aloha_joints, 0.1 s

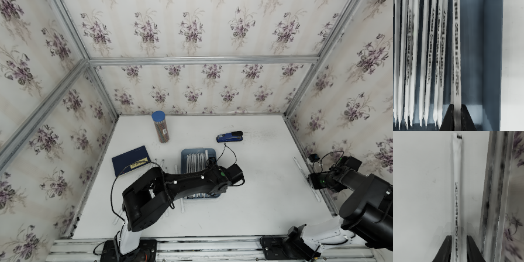R joints -45 93 47 -23 -12 -50, 266 -505 31, 42 -7 -90, 11 -99 13, 16. L joints -62 115 80 -46 -21 -61, 245 -16 45, 39 6 -92, 3 -100 -5, 7. Camera -60 51 789, 65 -1 -76, -2 -100 0
[-1.080, 2.004, 1.392, -0.806, -0.375, -1.069, 0.07, -0.785, 1.627, 0.821, -0.401, -0.213, -0.865, 0.18]

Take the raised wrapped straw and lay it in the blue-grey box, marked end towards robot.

[-1.074, 2.030, 1.332, -0.676, -0.369, -1.056, 0.06, -0.784, 1.647, 0.794, -0.354, -0.214, -0.867, 0.18]
